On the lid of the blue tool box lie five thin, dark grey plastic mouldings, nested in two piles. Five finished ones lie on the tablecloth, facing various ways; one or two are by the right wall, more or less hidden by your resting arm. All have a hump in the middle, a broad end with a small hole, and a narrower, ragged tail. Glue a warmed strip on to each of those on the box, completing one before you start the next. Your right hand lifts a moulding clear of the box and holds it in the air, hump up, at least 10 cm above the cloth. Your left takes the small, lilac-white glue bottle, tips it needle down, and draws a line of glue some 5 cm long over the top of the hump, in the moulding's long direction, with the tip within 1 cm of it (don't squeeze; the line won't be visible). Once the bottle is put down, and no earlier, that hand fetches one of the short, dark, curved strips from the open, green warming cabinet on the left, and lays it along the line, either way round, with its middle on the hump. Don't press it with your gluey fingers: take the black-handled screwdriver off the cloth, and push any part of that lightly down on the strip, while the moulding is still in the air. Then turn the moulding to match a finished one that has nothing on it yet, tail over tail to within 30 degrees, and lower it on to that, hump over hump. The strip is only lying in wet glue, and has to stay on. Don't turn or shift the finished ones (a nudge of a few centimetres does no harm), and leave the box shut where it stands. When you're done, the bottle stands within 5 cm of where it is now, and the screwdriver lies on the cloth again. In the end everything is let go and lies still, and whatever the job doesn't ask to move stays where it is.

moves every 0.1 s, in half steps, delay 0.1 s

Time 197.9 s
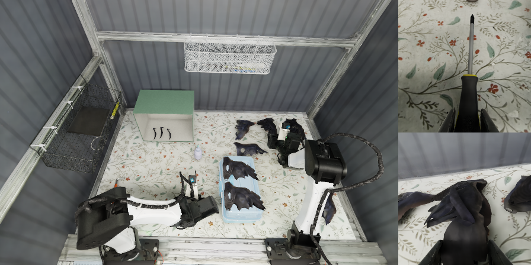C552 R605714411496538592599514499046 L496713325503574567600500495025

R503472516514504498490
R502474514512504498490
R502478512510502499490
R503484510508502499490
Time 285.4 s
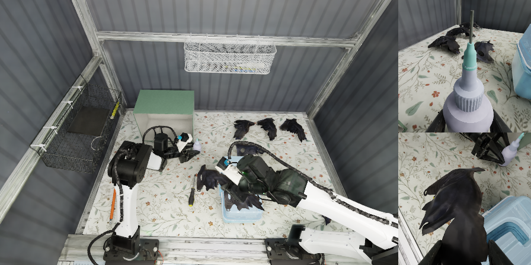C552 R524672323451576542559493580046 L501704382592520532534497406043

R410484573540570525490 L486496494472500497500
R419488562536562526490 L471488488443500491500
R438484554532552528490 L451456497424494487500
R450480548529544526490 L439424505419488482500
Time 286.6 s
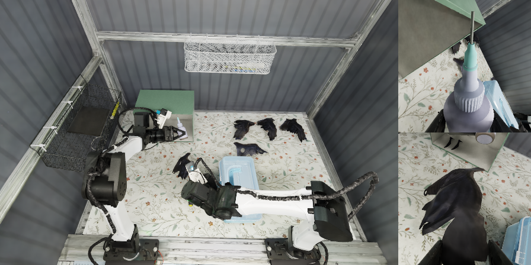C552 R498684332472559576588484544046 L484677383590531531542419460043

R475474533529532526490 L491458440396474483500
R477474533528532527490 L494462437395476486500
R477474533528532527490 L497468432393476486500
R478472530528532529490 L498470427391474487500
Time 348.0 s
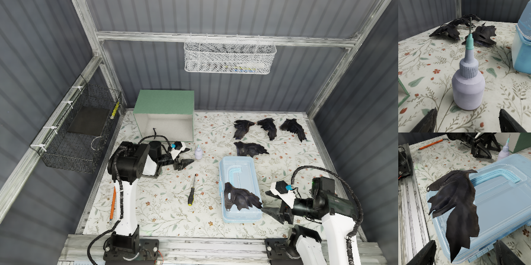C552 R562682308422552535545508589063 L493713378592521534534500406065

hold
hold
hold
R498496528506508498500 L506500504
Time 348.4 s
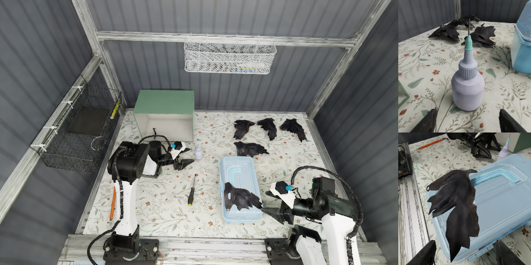C552 R562682308422552535545507589063 L493713378592520533534501406065

R496496554511516496500 L511500507500496500500
R481504546510512499500 L520502510
R470518531501510502500 L529508512
R473520513493506504500 L538512515
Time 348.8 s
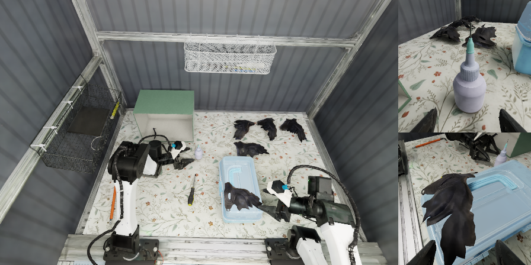C552 R559683310423552537544502590063 L494713378592520534534502406065

R479518507493504504500 L543512516
R493514511495508504500 L537510517
R497514511497506503500 L533508517497496499500
R499512509 L523506514
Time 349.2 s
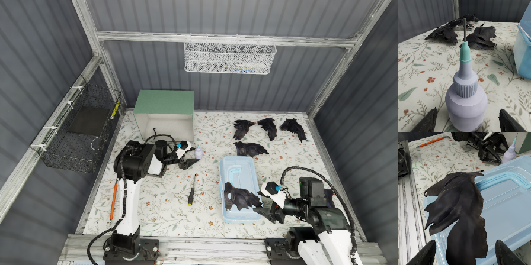C552 R556686309422553534543506590063 L500715380592520532533502406065

R499512509 L518506511
R499510509 L513504506
R499504509 L508502506
R499500509 L506502506
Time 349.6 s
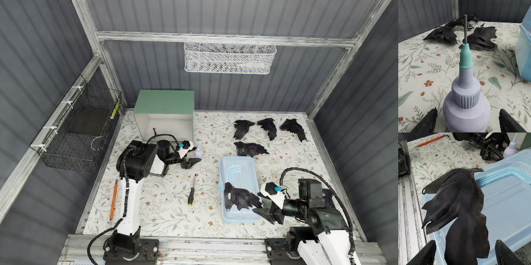C552 R556688309422553534544508589063 L502715380593520532532502405065

R499500509 L506502506
R499500509 L506502506
R499500509 L506502504
R499500509 L504502505
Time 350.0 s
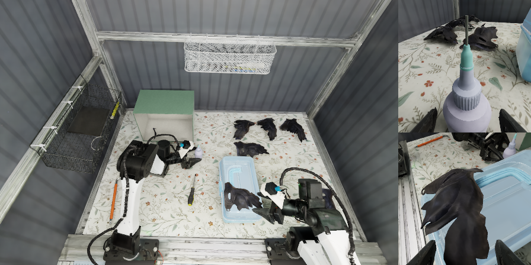C552 R556688310422553534544508589063 L502715381592520533533501406065

R500500506
hold
hold
hold
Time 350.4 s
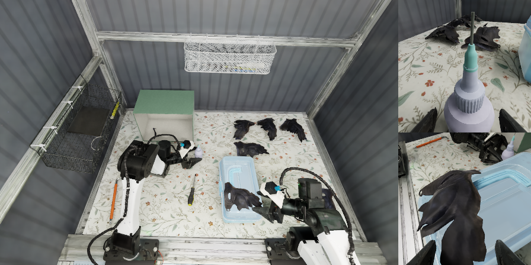C552 R556688310422552535544506589063 L503716381592520534535501406065

hold
hold
R499500498497500499492 L501500497500502500495
R499500498497500499492 L501500497500502500495
R499500498497500499485 L501500497500502500493
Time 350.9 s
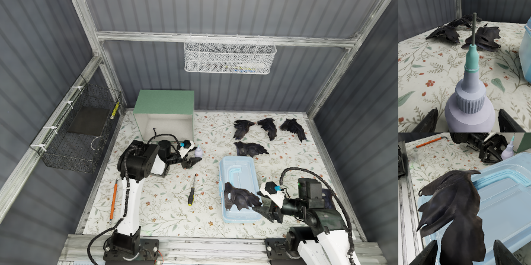C552 R556688311422552535545506589057 L503715381592520534535501406062

R500500500498500501485 L501500497500502500493
R500500500500500500485 L501500497500502500493
R500500500500500500485 L501500497500502500493
R500500500500500500492 L499500498498502501493
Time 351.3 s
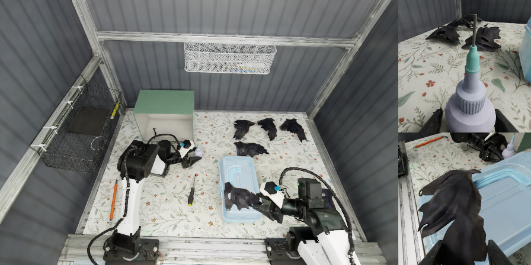C552 R556688310422552535545507589046 L503715381592520534535501406052

R500500500500500500492 L499500498498502501493
R500500500500500500492 L501502497498502501493
L499502498498500501493
L499502498500500500493
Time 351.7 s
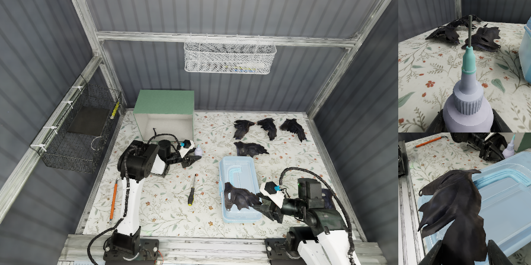C552 R556688310422552535545507589046 L503715381592520534535501406043

L499500498500500500495
L499502498500500500495
R500490494496500499490 L499496496496500501506
R501482489492500501490 L498492494492500502500
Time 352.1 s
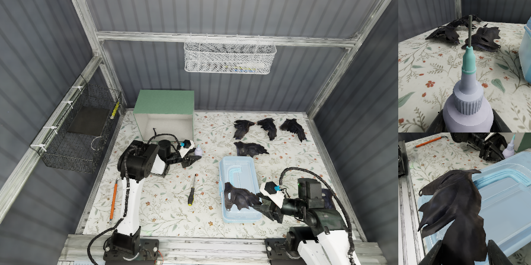C552 R556688310422552535545507589046 L503715381592520534535501406043

R501460491492500501490 L498472494492500502500
R501440496 L498454494494500502500
R498438501502500499490 L499446496500500500500
R499448503506500500490 L500438500508500498500
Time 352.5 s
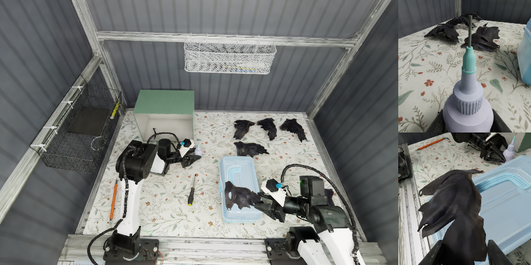C552 R556682310422553534545509589046 L503714381592522533535497406043

R500472500 L500452500508500498500
R500484500 L499466498
R500488500 L499472498
R500488500 L499472498
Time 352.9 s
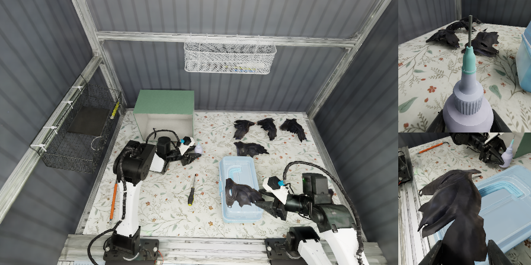C552 R556679310423553535545507589046 L503710381592522533535498406043

R500488500 L499472498506500498500
R500488500 L499474498
R500490500 L499482498
R500494500 L499494498
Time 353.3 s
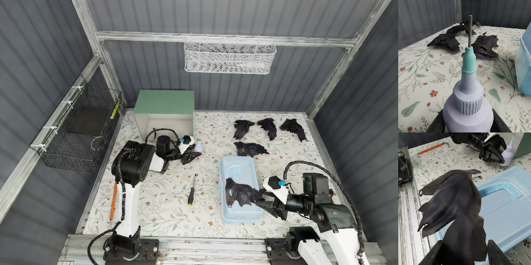C552 R556678310423553535545507589046 L503707382592521534535500406043

hold
hold
hold
hold
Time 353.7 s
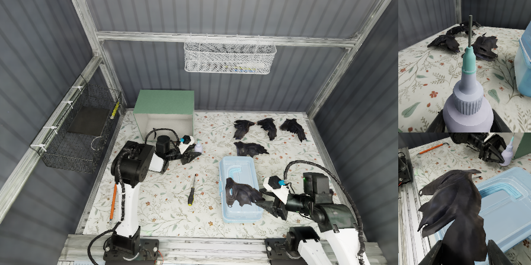C552 R556677310423553535545507589046 L503707381592520534534500406043

R499488498498500501490 L495492504497500499500
R498476494 L490482507493498498500
R502462506496504495490 L490482507493498498500
R505458515494510489490 L496484506
R496468547498522480490 L494492506
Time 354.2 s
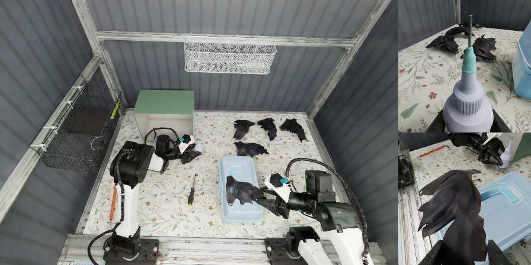C552 R556672311423553536546506589046 L503705381592520533534499406043

R489480577503532472490 L494498506
R464494589505540471490 L494498506
R448494601507548475490 L494498508
R433496597511554482490 L494496508
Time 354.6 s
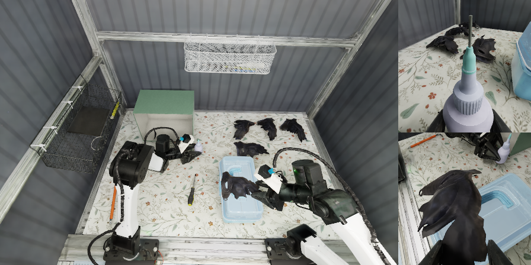C552 R550671315433566535549503587046 L503705381592521533534497406043

R428492597515560487490 L496496508
R421486595523564495490 L500494506
R417480594530568501490 L502494506
R409484584533566506490 L501494504
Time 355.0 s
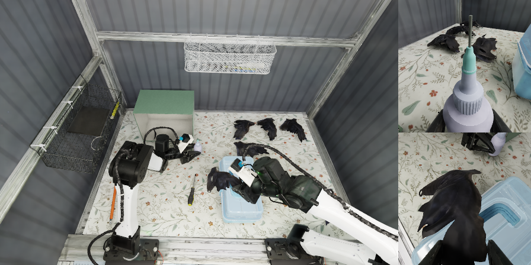C552 R536677323451576543562496578046 L502705381592521533535496406043

R405482577537562511490 L501496502
R414484566533554512490
R424486556532546515490
R442480548530538515490 L487490498475500495500
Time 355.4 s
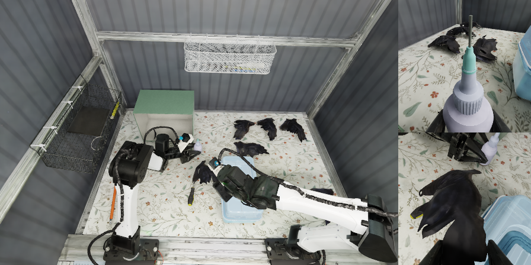C552 R520682330466574558576485563046 L502705382592521533535497406043

R452476541528532516490 L473482496449500491500
R458474539528530516490 L455452504429494487500
R459474536528530516490 L444430510417488483500
R460476534528528516490 L446418501407484480500
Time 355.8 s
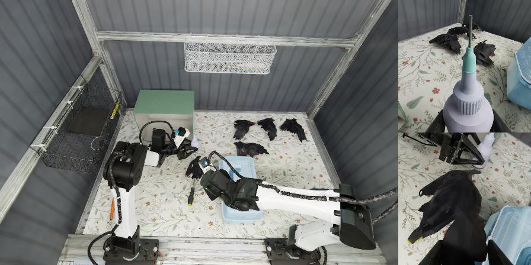C552 R512684333473568568583481553046 L497699384592523532537477410043

R464476533528526516490 L453420492398482478500
R467476534528526516490 L465432478390482479500
R469474533528526516490 L471440469386482478500
R468474531526526517490 L479452461384480479500
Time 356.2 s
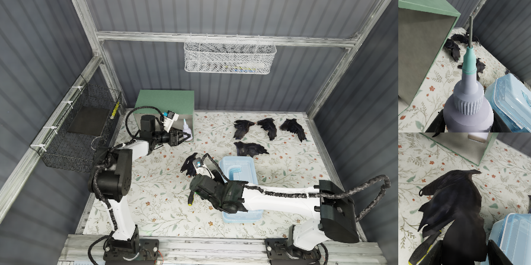C552 R506686336477562575587479544046 L489680386591525532541441431043

R469474529527526519490 L481460456384478481500
R469474529527526519490 L488468451385478482500
R471476526529524518490 L492470450388478484500
R471476526529524518490 L494478447390478485500
